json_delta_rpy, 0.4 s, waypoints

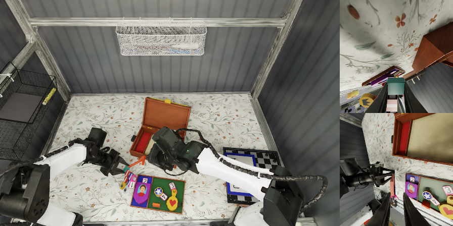R 228 20 176, 32 58 -75, -15 -76 -64, 27. L 242 144 61, 0 -64 -77, 80 -46 38, 31. Camera -122 -49 882, 63 -1 -77, -2 -100 0

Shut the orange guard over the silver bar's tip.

{"right": {"position": {"x": 6.2, "y": 13.9, "z": 2.0}, "rotation": {"roll": 2.2, "pitch": -0.6, "yaw": 1.6}}, "left": {"position": {"x": 0.0, "y": -1.1, "z": 0.6}, "rotation": {"roll": -0.2, "pitch": 0.0, "yaw": 0.2}, "grip": 0.00}}
